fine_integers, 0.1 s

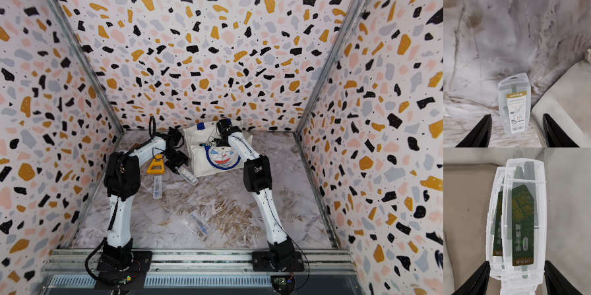R 512 -38 61, 17 42 -89, 95 16 26, 59. L 418 129 51, 4 -25 -97, 73 -65 19, 56. Camera -148 -63 884, 65 -1 -76, 0 -100 2
51171,-3760,6132,-18392,-22862,-6748,5891,41842,12929,5149,26499,11667,-970,5642

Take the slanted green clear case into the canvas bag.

51512,-3625,7183,-18174,-22798,-7179,5852,42343,12724,2427,26380,11618,-790,5570
